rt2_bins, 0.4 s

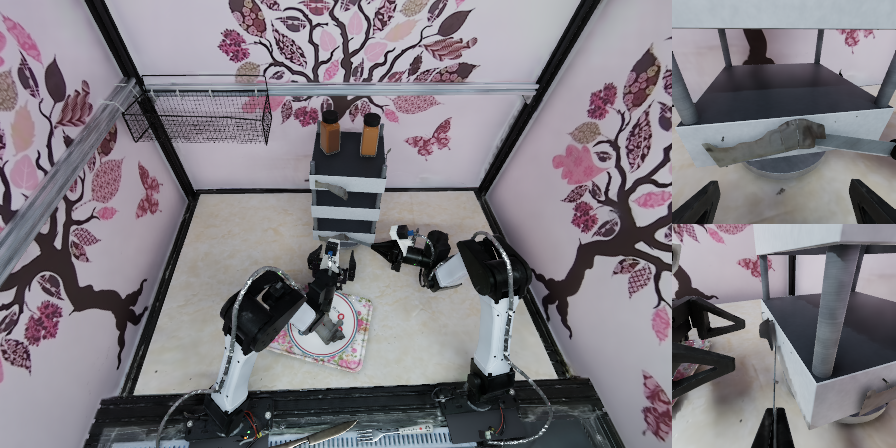R 412 -106 90, 40 91 -8, 92 -40 -2, 2. L 402 19 93, 95 -30 -12, -30 -95 0, 93. Camera -112 80 870, 62 -7 -78, -9 -100 2

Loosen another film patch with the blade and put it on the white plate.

0 132 145 128 128 127 137 255 128 128 128 128 128 128 0
